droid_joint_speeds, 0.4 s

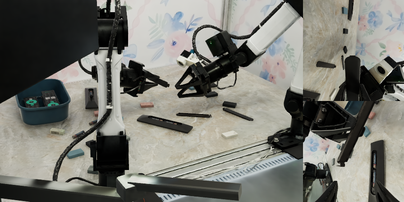R joints 27 84 33 15 -45 30, 258 -43 113, 20 88 -42, 45 -46 -76, 54. L joints -23 103 50 23 56 -66, 331 10 129, 11 -95 -28, 7 -27 96, 16. Camera -829 658 639, 80 -44 -40, -48 -88 1

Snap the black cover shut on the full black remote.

[0.52, -0.29, -0.19, -0.07, 0.92, -0.16, 0.29, -0.26, -0.09, 0.34, -0.89, -0.66, 0.02, 0.89]
